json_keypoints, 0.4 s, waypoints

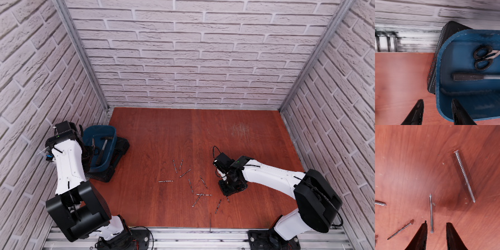R 190 -140 37, -1 -2 -100, 34 -94 1, 23. L 249 483 167, 13 21 -97, 99 2 13, 35. Camera -106 74 887, 63 -2 -78, 0 -100 3
{"right": {"points": [191.0, -138.1, 156.9, 182.6, -119.9, 36.7, 197.1, -160.1, 37.2]}, "left": {"points": [234.0, 457.8, 282.9, 276.7, 483.6, 170.3, 221.8, 482.4, 162.8]}}

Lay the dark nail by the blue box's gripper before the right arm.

{"right": {"points": [186.7, -132.3, 143.6, 177.3, -110.5, 23.5, 193.7, -155.8, 23.6]}, "left": {"points": [234.1, 457.8, 283.1, 277.1, 483.7, 170.6, 221.7, 482.4, 163.0]}}
